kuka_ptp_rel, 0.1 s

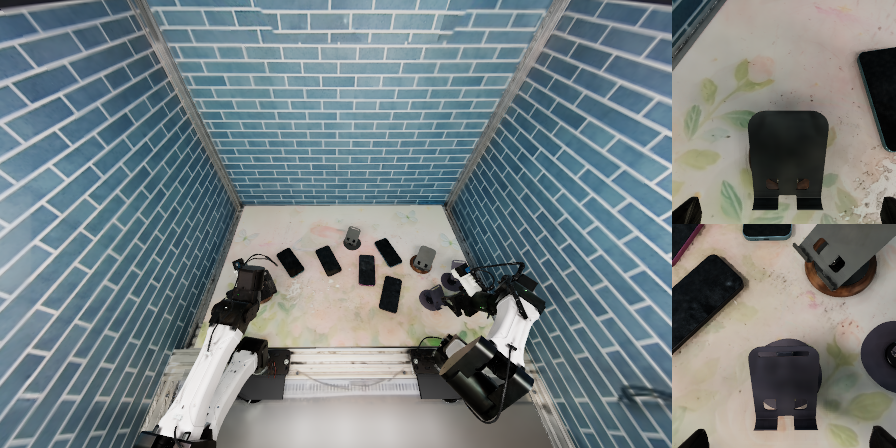R joints -50 57 43 -69 -37 -73, 178 -357 139, 53 31 -79, 45 -89 -6, 83. L joints -9 38 34 -49 -21 -29, 208 335 150, 62 28 -74, 45 -89 3, 93. Camera -115 51 871, 64 -1 -77, -1 -100 0

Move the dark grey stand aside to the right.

R: PTP_REL {A1 -0.07, A2 0.18, A3 0.13, A4 -0.05, A5 -0.01, A6 -0.11}
R: GRIP(83.8)
